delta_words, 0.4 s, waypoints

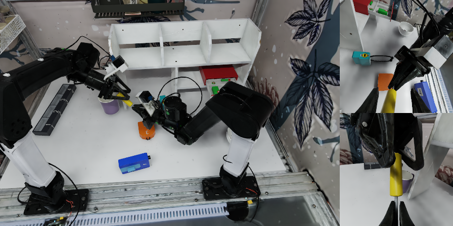R -137 554 500, -88 8 47, 46 -14 88, 4. L -163 490 514, 84 54 -5, 14 -30 -94, 44. Camera 712, 0 76 65, 100 1 0

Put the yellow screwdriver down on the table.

R right 1 up 30 away 1 tipaway 4 tipleft 5 close 4 L left 1 up 1 near 2 tipnear 1 open 1
